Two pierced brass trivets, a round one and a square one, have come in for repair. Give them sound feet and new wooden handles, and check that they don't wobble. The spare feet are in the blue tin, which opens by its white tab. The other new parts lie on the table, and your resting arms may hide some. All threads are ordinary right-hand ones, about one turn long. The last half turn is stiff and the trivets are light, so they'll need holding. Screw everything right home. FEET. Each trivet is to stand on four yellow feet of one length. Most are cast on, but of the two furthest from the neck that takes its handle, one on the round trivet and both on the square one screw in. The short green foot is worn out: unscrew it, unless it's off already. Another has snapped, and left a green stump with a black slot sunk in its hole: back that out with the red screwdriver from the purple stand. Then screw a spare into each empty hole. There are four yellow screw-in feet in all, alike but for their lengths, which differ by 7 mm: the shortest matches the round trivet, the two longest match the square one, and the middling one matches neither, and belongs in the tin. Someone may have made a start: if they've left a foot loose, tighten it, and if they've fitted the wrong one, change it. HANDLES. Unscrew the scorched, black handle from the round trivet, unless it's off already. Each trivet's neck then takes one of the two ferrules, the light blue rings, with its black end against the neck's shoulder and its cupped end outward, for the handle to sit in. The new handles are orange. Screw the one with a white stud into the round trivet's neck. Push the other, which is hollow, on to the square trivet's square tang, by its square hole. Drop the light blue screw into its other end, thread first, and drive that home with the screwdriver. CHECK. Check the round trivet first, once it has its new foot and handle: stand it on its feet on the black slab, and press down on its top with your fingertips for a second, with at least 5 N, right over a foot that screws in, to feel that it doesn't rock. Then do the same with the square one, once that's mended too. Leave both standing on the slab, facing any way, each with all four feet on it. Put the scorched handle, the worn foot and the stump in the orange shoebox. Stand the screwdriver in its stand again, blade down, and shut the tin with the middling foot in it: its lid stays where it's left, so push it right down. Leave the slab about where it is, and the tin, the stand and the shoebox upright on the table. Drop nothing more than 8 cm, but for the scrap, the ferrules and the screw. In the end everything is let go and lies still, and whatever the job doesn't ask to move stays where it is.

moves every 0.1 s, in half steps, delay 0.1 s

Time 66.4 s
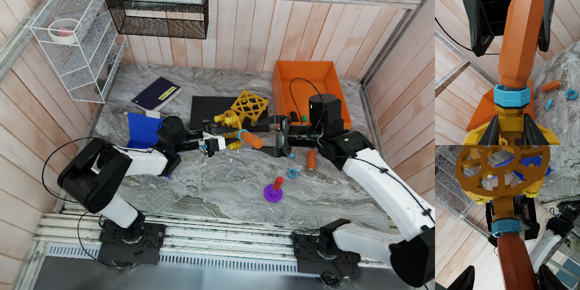C559 R527655353410536524505563423063 L519668363599496516515568428022

R501492504592472458500 L500512506495496503490
R499498504614462446500
R500504506626456435500
R505508510631452430500 L501496496
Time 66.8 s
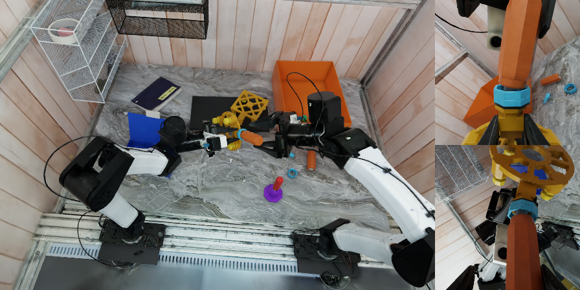C559 R527653352413542527531588463063 L518670365598498519516566427022

R507510512633448424500 L502496494
R506512514631442422500 L502496494
R506512514630440419500 L502496494
R508512515627436416500 L502496494
